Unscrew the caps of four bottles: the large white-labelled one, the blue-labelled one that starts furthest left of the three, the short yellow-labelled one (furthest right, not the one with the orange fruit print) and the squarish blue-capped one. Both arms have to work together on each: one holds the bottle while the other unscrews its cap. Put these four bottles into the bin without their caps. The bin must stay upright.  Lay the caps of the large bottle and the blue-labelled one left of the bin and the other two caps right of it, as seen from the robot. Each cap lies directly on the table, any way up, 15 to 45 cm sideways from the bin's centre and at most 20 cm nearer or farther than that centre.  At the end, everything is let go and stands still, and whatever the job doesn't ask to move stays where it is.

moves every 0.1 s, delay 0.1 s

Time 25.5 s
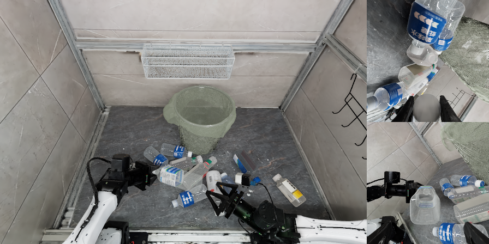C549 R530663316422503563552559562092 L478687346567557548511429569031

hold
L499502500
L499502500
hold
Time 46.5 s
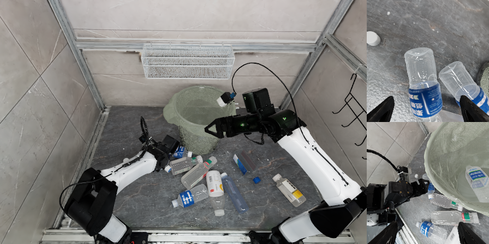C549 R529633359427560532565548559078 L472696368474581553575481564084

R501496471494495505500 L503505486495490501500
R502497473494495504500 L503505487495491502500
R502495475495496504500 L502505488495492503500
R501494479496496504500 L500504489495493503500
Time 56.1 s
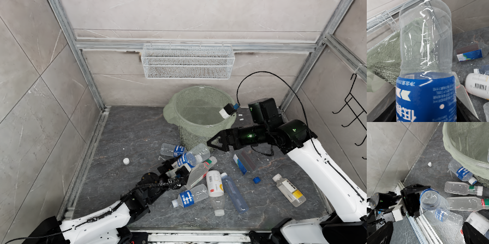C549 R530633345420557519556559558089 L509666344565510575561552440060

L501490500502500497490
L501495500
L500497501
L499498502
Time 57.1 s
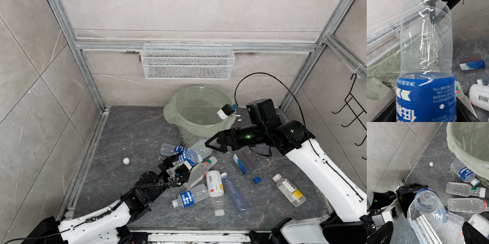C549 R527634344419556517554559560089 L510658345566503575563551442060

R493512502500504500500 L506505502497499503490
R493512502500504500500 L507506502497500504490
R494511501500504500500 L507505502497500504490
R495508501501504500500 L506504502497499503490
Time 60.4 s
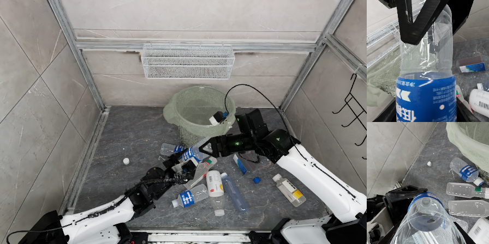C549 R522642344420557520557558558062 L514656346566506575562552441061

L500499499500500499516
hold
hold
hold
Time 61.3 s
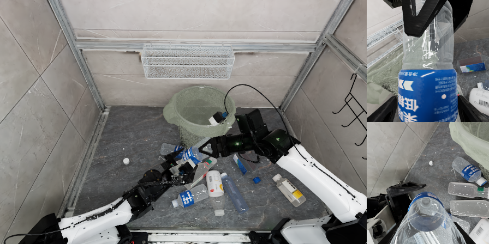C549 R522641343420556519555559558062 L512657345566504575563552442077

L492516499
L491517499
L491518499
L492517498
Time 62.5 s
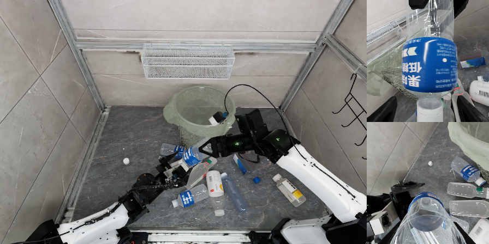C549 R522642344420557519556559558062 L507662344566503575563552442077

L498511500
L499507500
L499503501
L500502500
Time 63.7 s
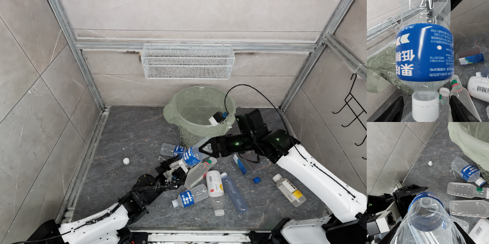C549 R522642344420557519556559558062 L507664344566505575562552441048

L498501499500500501461
L498502499499500501470
L498502499499500501471
R500499500505494500490 L499502499496504500472
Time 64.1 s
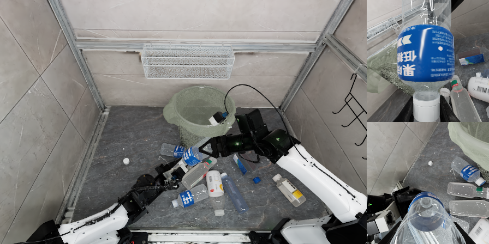C549 R522642344420557519556559558062 L507664344566505575563552442029

R500499500511488501490 L499502499492508500472
R499499499516483502490 L500503499488511499490
R500500499518480502490 L502503499486513499490
R501502500519479502490 L502506498484514500490
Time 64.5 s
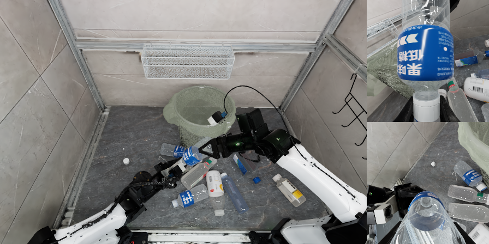C549 R521640343418554517549554569062 L506663343572506569559548435029

R500505499519478502490 L502508497483514500490
R500506499518478502490 L502509497482514501490
R500507499518478502490 L502511497482514501490
R501507499518478502490 L502511497482514501490
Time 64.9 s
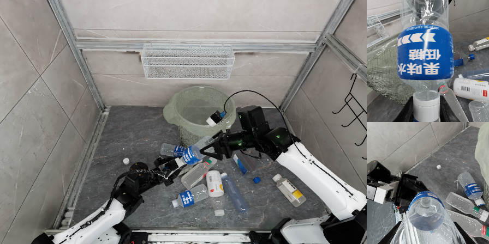C549 R521640343414550510533540586062 L507662343581512557549538422029

R501506498518478502490 L501510496482515501490
R501505497518478502490 L501508495482515500490
R502503496518478502490 L501507495483515500490
R502503496517478502490 L501507494483515500490
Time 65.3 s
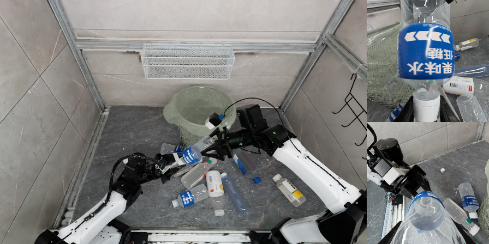C549 R521641343412547502514522597061 L506664343588519544539526412029

R502504495516478502490 L501505493484516499490
R500504493515477502490 L503500491485517498490
R499505491515476503490 L503497490486518498490
R500504491515476503490 L504497489487518498490
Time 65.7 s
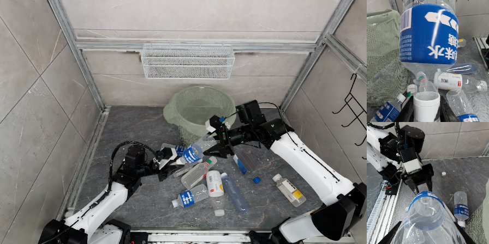C549 R522640344412547495495502600061 L505667343592524531529511405029

R500505490514476503490 L503497489487519497490
R501505490514476503490 L503498488487519497490
R501506490513477503490 L502498488486519497490
R505502490507483503490 L495505486490515497490
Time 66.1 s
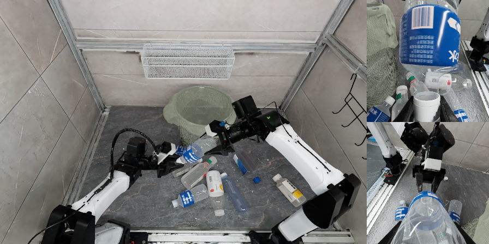C549 R522641344414549485474482595061 L505666343595525515516498401029

R508498491501488502490 L487513485493511498490
R510496493497498500490 L486520486497507501490
R510495495494505498490 L490524489499505505490
R511489496492513497490 L497528494502505511490
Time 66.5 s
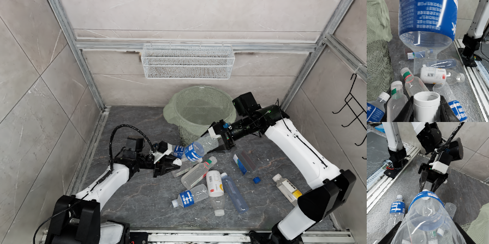C549 R523639345415550483466473590061 L502670342596527508510494401029

R514480498493520496490 L499532500504504517490
R515469502494524497490 L499531506506503522490
R514465506494526498490 L499528507508504524490
R510475508494521498490 L499521503506504519490
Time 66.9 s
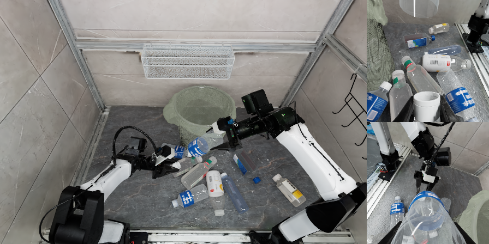C549 R527631344414551497481473594061 L501679344591540508509501400029

R508474511494521499490 L496522502504504519490
R508471512494521500490 L494522502503504520490
R508472511495519501490 L495518502502504518490
R509470515495521502490 L491518502502505521490
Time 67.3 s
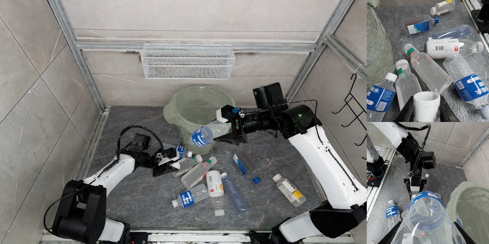C549 R529620347415551514500473596061 L500685347583555510506510401029

R510473519494523502490 L487519503502506523490
R508482517494519502490 L488515501501505519490
R508489525492521502490 L483516500500506521490
R508498533490523501490 L478516499500506523490
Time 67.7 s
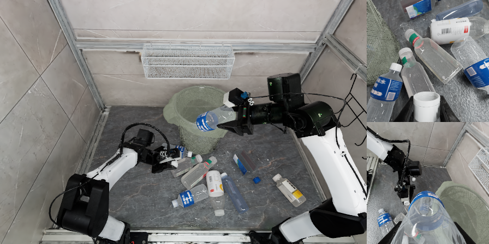C549 R532608351417547531519472594061 L496690351572568512501517401029

R509499544490526502490 L471516503500507526490
R511503549490528503490 L466516504500507528490
R511509553490528503490 L460516503499507528490
R512512556491528504490 L457516502499507528490
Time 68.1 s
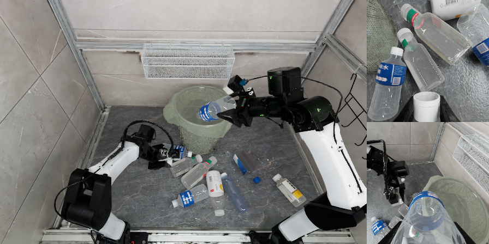C549 R534607361425548545539478589061 L489693355556582513492521403029

R509509546494522503490 L464513499498506523490
R507511544495521504490 L465511498498506521490
R506511545495520504490 L465510500498506521490
R505511544496519504490 L465509501498505520490
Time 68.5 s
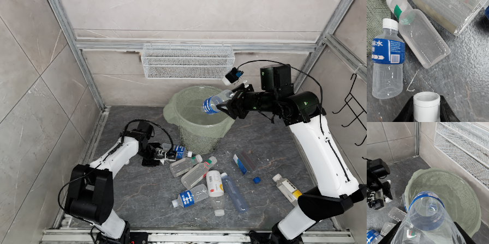C549 R537611373435551556557485580061 L479697358538591515484522404029

R504516548495519504490 L466509501497506520490
R502521548494519504490 L468509501497506520490
R501521548494519504490 L468508501497506520490
R496524546493518503490 L468508502497506520490
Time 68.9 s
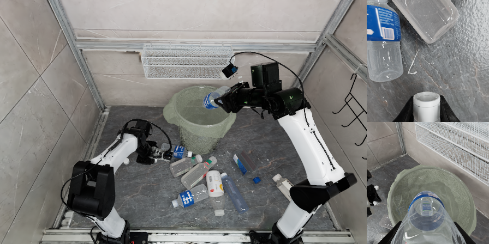C549 R537616385444555562570491571061 L470699362522596517478522405029

R493527542493516502490 L469508502497507521490
R490529538492514502490 L470508502496507521490
R486536530491512501490 L473508503496507521490
R482539523489510499490 L474508503496506521490
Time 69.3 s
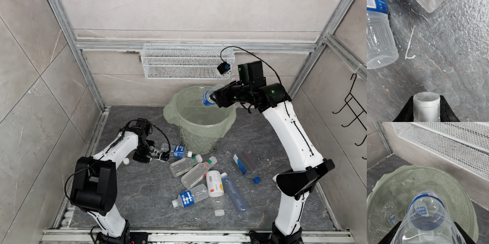C549 R536624398453558566579496561061 L461702366505598519470520407029

R480542517488508498490 L476507503496506521490
R482545514489507496490 L478507504497506521490
R487550510488507494490 L480506505497506521490
R490553508488507492490 L483507506497507521490
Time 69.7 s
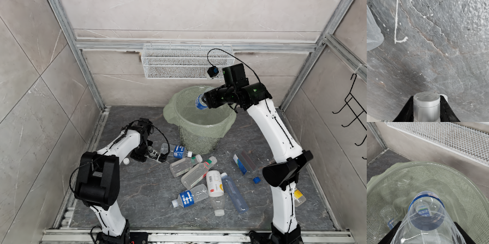C549 R529635403457565563582499557061 L454705369489597519464514408029

R493539507491506494490 L488504503497506516490
R497541506492506493490 L488506503497505516490
R500541505493506492490 L488507503497505516490
R501543505493506492490 L489509503497505517490
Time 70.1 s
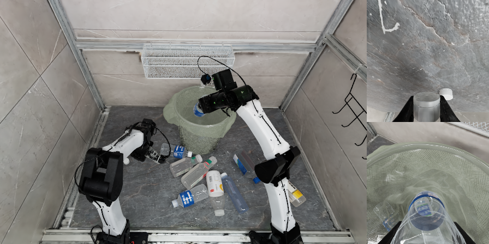C549 R527646405464573559584498554061 L451707372476595521459510409029

R499544506493505492490 L490509502496505516490
R499543507493505492490 L491509500496505514490
R500539506494504493490 L492510498496504512490
R501534505495504494490 L493511497496503510490
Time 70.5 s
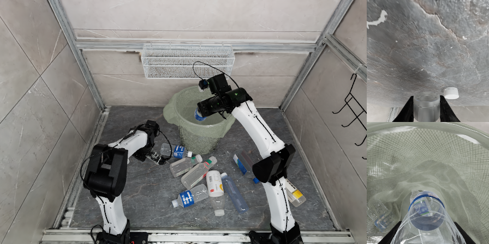C549 R527655407471578556586495551061 L448710375467591524456507411029

R502526503497504495490 L494512494495503509490
R501524502497503495490 L494513491494503509490
R500524503497503496490 L495513490493503508490
R500521503498503496490 L495512490493503508490
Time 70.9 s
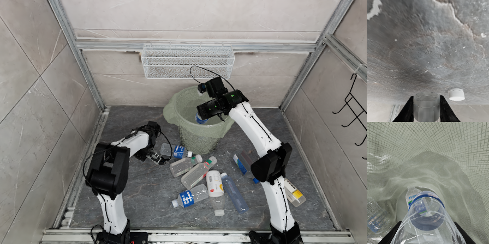C549 R528660407475580554586493550061 L447712377463589526455507411029

R500524503497503496490 L495512490493503508490
R500525503497503496490 L495512489493503508490
R499522503497502497490 L496510488493503507490
R498521503497502497490 L496508487493503506490
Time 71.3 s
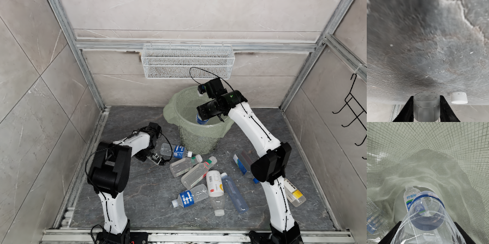C549 R528661407477581554587491549061 L447714377461588526454506411029

R498519503498502498490 L496506487493502506490
R498517502498502498490 L496505487492502505490
R498515502498502498490 L496505487492502505490
R498513502 L497505487492502505490
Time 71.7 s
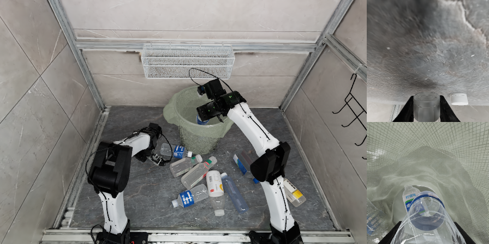C549 R528663408478581554587491549061 L447714377461588527454506412029

R498513502 L497504488493502505490
R499509501 L498502491495502504490
R500502501 L498500494497501502490
L498500497
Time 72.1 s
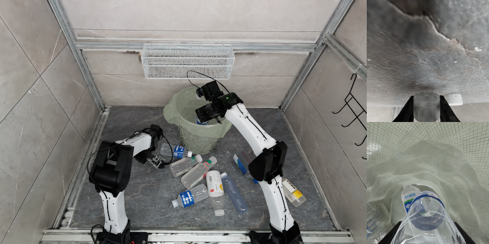C549 R528667408480583552587490548061 L446715375458588523452500412029

hold
hold
hold
hold
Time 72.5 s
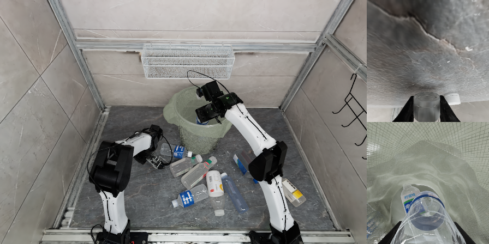C549 R528667408481583553587490548061 L446715374457588522451498413029

hold
hold
hold
hold
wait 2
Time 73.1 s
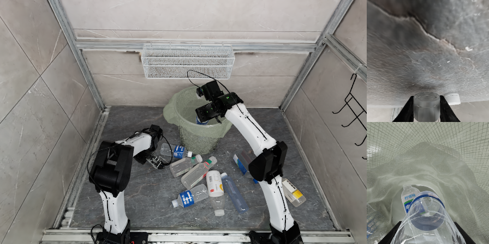C549 R528666408480582553587490548061 L446715374457588522451498413029

hold
R500501499500500500518 L500500501500500500521
R500501499500500500518 L501500501500500500521
R500501499500500500516 L501500501500500500518
hold
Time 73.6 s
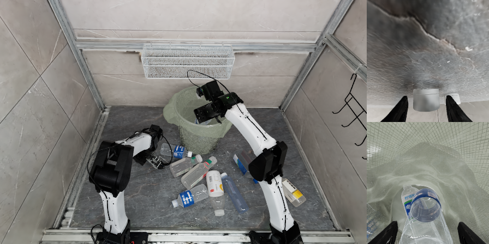C549 R528666408480582553587490548078 L446715374457588522451498413047

hold
hold
R500498499
R500496499
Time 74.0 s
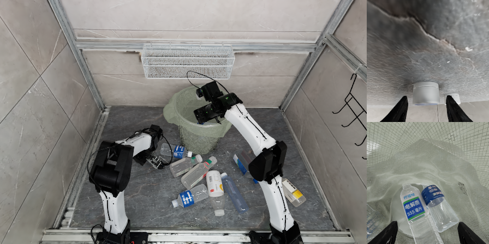C549 R528668408481583552587490548078 L446715374457588522451498413048

R494492505502499504500 L500487501
R488488511504498507500 L500475501
R487465509509497513500 L505460499502501498500
R488448506512496517500 L509449496503503496500
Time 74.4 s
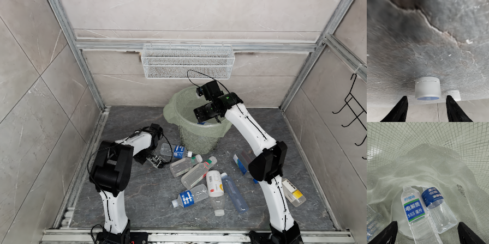C549 R527665409479581555587491548078 L446713375457588521451498413048

R494444499511497516500 L516449492504506494500
R498431494513497515500 L523455490505508492500
R503426492513498515500 L527466488504510490500
R504444494510499511500 L521477489502508492500
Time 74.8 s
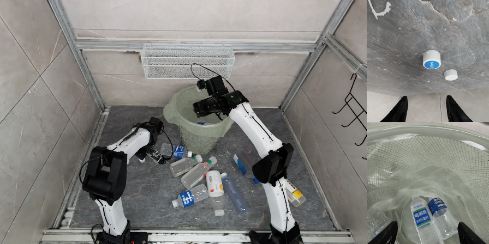C549 R524653409468572561587497550078 L450700374462588527448504415048

R508453493508499509500 L521480490503508491500
R509458491507499508500 L522481489504509491500
R512454488507498508500 L526479488505511490500
R511456489507499508500 L522483489504509491500
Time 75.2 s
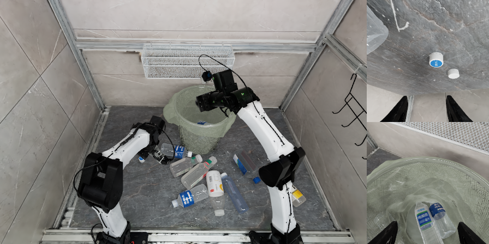C549 R526640406463565566587499550078 L456695372470590532442510419048

R514454486507499507500 L522483491504509491500
R518456482506498505500 L523484490505509491500
R522457479506498504500 L526483488506511490500
R519468482504498502500 L522484491505509491500
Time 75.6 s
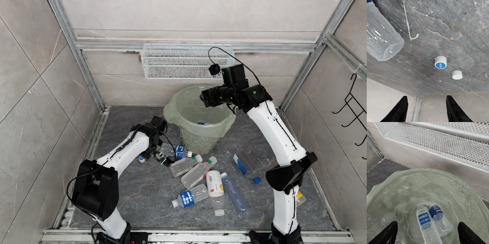C549 R530628403459558570587500550078 L462691370479590537436516424048

R525479477501498499500 L522482492506509490500
R529491474498498495500 L524482492506509489500
R536498470496498492500 L528480490507511488500
R528496476498498494500 L523482492507509490500
